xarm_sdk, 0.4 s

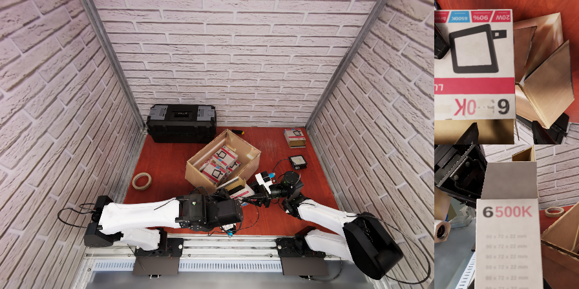R 154 -49 220, -13 99 -1, 97 12 -22, 37. L 139 48 254, 69 -26 -68, -23 81 -53, 51. Camera -128 71 893, 63 -1 -78, 0 -100 2
right.set_servo_cartesian([154.2, -49.1, 220.5, -92.3, -77.2, 9.6])
right.set_gripper_position(341)
left.set_servo_cartesian([139.3, 47.6, 253.7, -141.8, 30.2, -142.9])
left.set_gripper_position(467)

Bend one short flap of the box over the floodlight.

right.set_servo_cartesian([154.2, -49.0, 220.5, -92.5, -77.1, 9.8])
right.set_gripper_position(320)
left.set_servo_cartesian([144.5, 32.2, 268.9, -141.6, 30.1, -142.3])
left.set_gripper_position(459)
